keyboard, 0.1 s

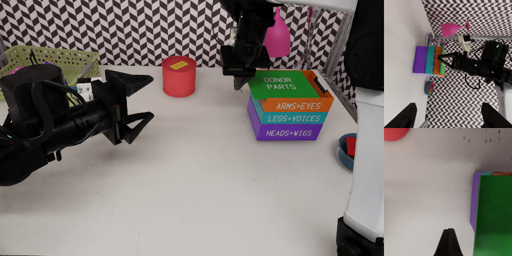R 121 340 563, -2 97 24, 100 0 7, 0. L -76 295 427, 74 7 67, 5 -100 5, 74. Camera 480, 2 65 76, 100 -3 0

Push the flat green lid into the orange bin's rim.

R> d4
